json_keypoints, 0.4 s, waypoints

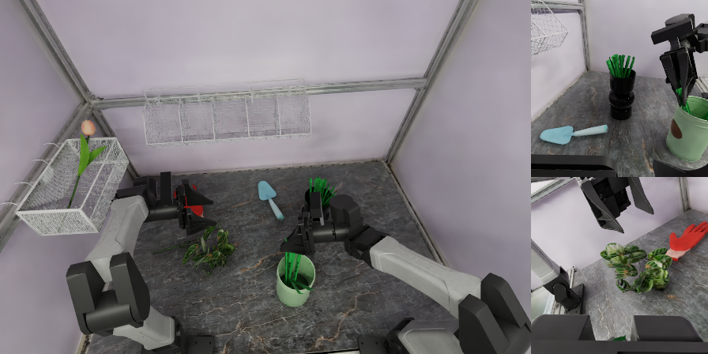R 223 2 183, 6 96 -26, 89 -17 -42, 7. L 317 217 221, 26 -95 -18, -96 -27 2, 74. Camera -96 43 858, 66 1 -75, 0 -100 -2
{"right": {"points": [215.9, -113.3, 214.9, 210.7, 4.5, 189.1, 234.6, 0.1, 177.8]}, "left": {"points": [285.8, 330.7, 242.4, 271.7, 204.2, 222.1, 362.3, 229.3, 220.6]}}

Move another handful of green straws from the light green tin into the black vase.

{"right": {"points": [215.6, -113.3, 214.8, 212.7, 4.2, 188.2, 232.6, 0.4, 178.8]}, "left": {"points": [286.1, 330.5, 243.8, 272.0, 204.2, 222.9, 362.3, 229.1, 221.4]}}
